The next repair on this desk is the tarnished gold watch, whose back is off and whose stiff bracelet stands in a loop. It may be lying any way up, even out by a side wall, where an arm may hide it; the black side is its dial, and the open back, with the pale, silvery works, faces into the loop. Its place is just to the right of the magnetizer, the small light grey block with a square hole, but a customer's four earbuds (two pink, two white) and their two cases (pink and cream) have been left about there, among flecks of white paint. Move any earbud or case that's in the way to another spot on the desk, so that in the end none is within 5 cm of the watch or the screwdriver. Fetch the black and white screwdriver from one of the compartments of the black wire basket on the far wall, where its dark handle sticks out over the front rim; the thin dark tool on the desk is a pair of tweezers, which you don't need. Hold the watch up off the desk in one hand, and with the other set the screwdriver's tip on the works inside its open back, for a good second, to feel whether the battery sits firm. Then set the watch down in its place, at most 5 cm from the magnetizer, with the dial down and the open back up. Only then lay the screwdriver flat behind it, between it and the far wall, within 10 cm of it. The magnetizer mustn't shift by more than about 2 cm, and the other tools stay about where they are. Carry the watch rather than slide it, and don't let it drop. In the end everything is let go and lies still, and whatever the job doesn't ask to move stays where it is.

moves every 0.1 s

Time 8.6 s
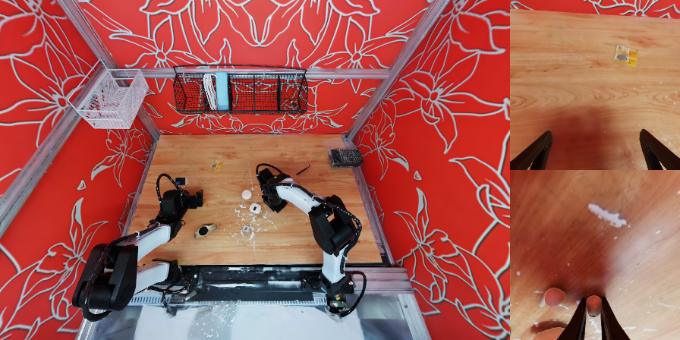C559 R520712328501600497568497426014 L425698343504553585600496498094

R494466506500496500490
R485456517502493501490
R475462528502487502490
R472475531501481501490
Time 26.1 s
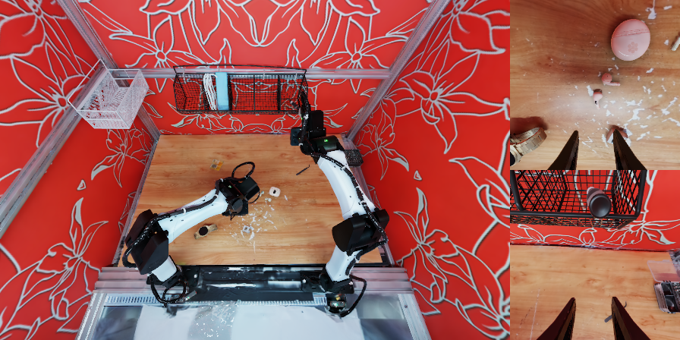C559 R542643388496561579600499506036 L479693317496598519600503505038

R496443506520493503500
R497442505519494503500
R496444503518494503500
R496444502518494503500
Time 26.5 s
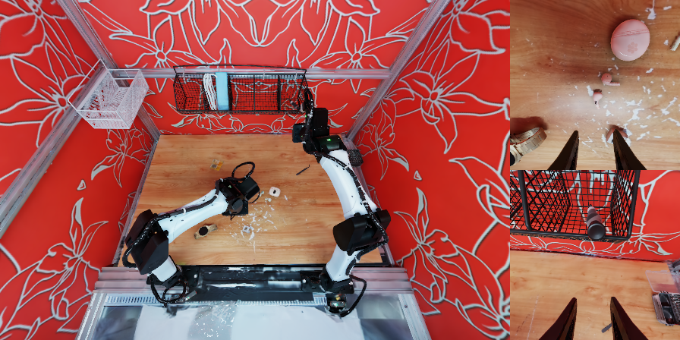C559 R543639391494555583600498509035 L479693317496598519600503505038

R496447501517495503500
R496449501517495503500
R496448501517495503500
R495449500516495503500
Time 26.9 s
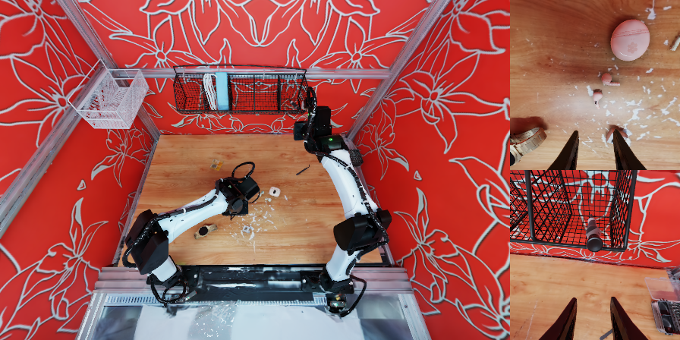C559 R543636392493552585599497510035 L479693317496598519600503505038

R495452498514496503500
R494455497513496503500
R494458496512497503500
R494461496512497503500
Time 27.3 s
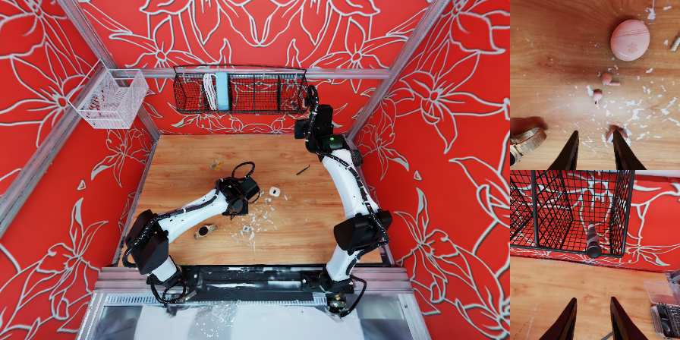C559 R543634393492550586599497511035 L479693317496598519600503505038

R494461496512497503500
R495463495511497503500
R496470495509498503500
R497481496505499502500
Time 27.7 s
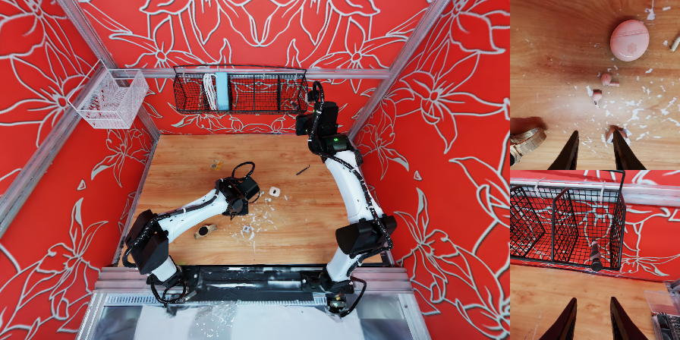C559 R542624392489541591599499513035 L480693317496598520600503505038

R498495499
R499507502
R499510502
R499510502
R500510502
R500510502
R500509502
R500509502
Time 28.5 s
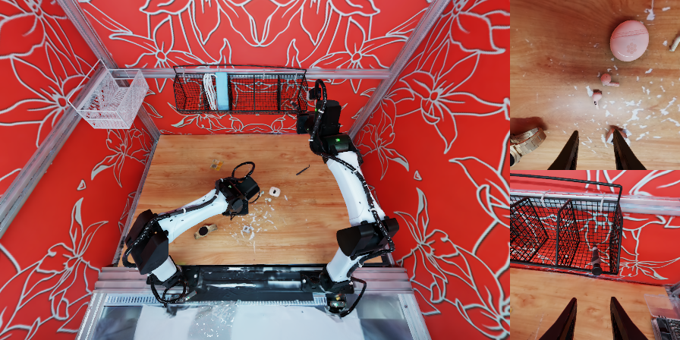C559 R542622391488539591599499513035 L480693317496598520600503505038

R500509502
R500507502
R500503501
hold
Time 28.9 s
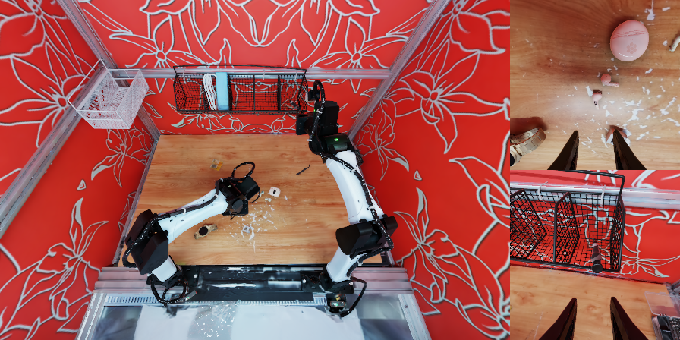C559 R542625392488541590599499513035 L480693317496598520600503505038

hold
hold
hold
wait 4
L500511505494496499500
